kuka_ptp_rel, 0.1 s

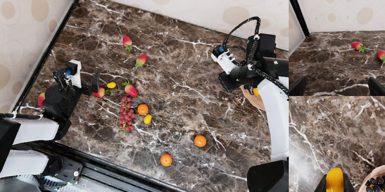R joints 13 128 117 -62 -7 -41, 492 -177 117, 26 19 -95, 80 -60 10, 24. L joints 1 93 11 68 -4 3, 363 317 106, 97 7 -23, 6 -100 -7, 94. Camera 156 14 748, 27 9 -96, 33 -94 0

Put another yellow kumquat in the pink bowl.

R: PTP_REL {A1 -4.14, A2 -1.78, A3 -2.87, A4 1.92, A5 1.74, A6 0.03}
R: GRIP(20.0)
